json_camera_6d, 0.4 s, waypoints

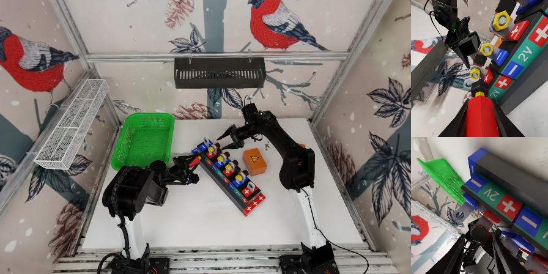R 74 30 938, -84 42 35, 48 87 12, 42. L -42 101 905, 79 -44 42, 22 85 47, 32. Camera 887, 0 -64 -77
{"right": {"position": [0.074, 0.030, 0.938], "rotation": [0.255, -0.266, 0.930, 0.483, 0.868, 0.116], "gripper": 0.042}, "left": {"position": [-0.042, 0.101, 0.905], "rotation": [0.572, 0.278, -0.771, 0.225, 0.851, 0.474], "gripper": 0.032}}

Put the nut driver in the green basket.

{"right": {"position": [0.087, 0.023, 0.935], "rotation": [0.272, -0.253, 0.928, 0.465, 0.879, 0.103], "gripper": 0.042}, "left": {"position": [-0.044, 0.099, 0.893], "rotation": [0.556, 0.293, -0.778, 0.236, 0.842, 0.486], "gripper": 0.000}}
